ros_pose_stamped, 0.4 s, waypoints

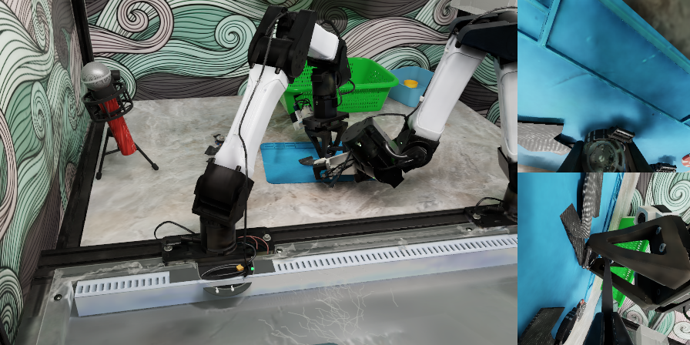R 250 -32 50, 96 2 -28, 26 24 93, 8. L 303 1 22, -19 -9 -98, 48 -88 -1, 36. Camera -662 364 557, 84 -17 -51, -18 -98 2
right_pose: {position: {x: 0.2496, y: -0.0323, z: 0.0500}, orientation: {x: 0.487, y: 0.633, z: 0.377, w: 0.468}}
right_gripper: {position: 0.0085}
left_pose: {position: {x: 0.3035, y: 0.0009, z: 0.0220}, orientation: {x: 0.964, y: 0.245, z: -0.102, w: 0.019}}
left_gripper: {position: 0.0357}

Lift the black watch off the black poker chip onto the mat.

right_pose: {position: {x: 0.2494, y: -0.0337, z: 0.0483}, orientation: {x: 0.487, y: 0.635, z: 0.374, w: 0.470}}
right_gripper: {position: 0.0000}
left_pose: {position: {x: 0.3036, y: 0.0006, z: 0.0140}, orientation: {x: 0.964, y: 0.245, z: -0.101, w: 0.020}}
left_gripper: {position: 0.0313}
